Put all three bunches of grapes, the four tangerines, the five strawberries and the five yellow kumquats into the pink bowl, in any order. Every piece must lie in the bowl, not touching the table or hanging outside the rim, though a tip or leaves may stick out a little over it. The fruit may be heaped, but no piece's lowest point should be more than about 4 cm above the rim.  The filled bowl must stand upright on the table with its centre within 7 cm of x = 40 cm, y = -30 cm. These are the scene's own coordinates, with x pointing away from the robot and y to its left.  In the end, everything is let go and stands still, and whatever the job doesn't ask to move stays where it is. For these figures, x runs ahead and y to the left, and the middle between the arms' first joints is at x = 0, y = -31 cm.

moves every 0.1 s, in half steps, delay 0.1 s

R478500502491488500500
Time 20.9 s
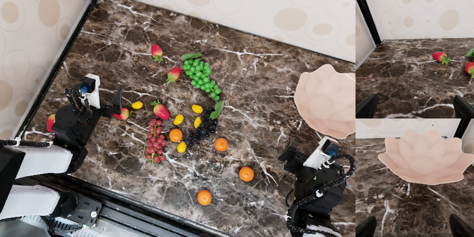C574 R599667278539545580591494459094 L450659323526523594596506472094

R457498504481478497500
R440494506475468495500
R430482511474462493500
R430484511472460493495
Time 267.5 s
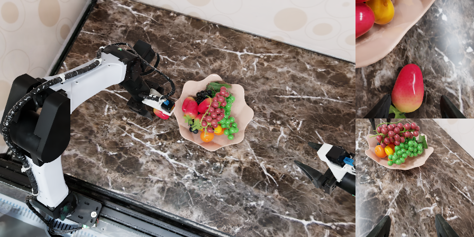C574 R585650267441554560563484576058 L486681306536589473447495415061

L524518511507496495495
L518510508506496497495
L515504506504498497494
L513500505504498497494
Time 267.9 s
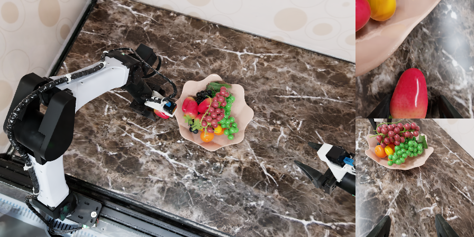C574 R585650267441554560563484576058 L488684307537589474448497414056

L513498505504498497494
L513498505504498497494
L510500503503500499494
L506498501501500498494
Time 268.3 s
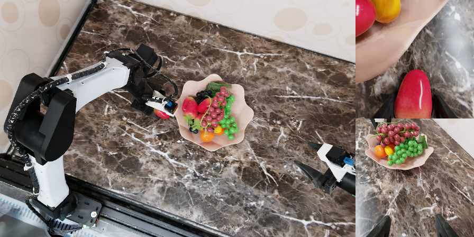C574 R585650267441554560563484576058 L489684307538589475449498414047

L503500502500500500494
L501500503500500500494
L501500503500500500494
L501500503500500500494
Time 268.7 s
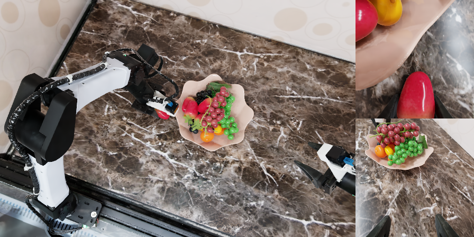C574 R585650267441554560563484576058 L489684307538589475449498414040

L501500503500500500494
L501498503500500500495
L501498503500500500507
L495476504
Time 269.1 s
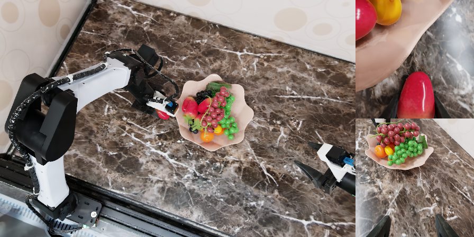C574 R585650267441554560563484576058 L489684307538589475449498414038

L492456507
L485424510
L476400510
L478414506
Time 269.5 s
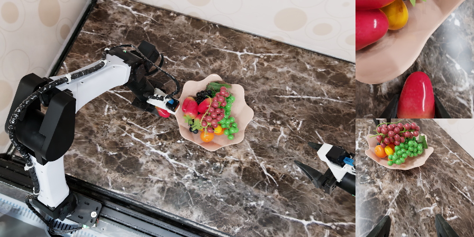C574 R585650267441554560563484576058 L489680308538589475449497414038

L480432503
L484458496
L488472493
L491474500
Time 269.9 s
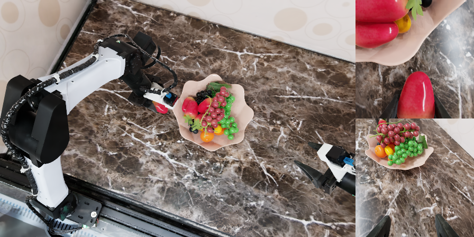C574 R585650267441554560563484576058 L488674309538589474449496414038

L492474502506502497500
L494474503506502497500
L495480504
L497492501
